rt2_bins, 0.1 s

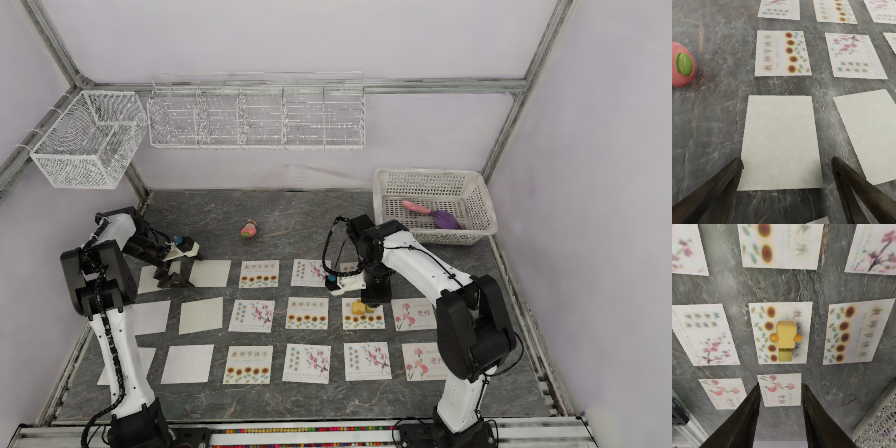R 299 -162 91, 0 -1 -100, 100 0 0, 41. L 424 329 22, -5 -72 -69, -100 3 5, 91. Camera -109 -56 883, 63 -2 -78, -2 -100 1

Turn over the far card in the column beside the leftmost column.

0 128 128 128 128 128 128 142 128 128 127 128 128 128 0
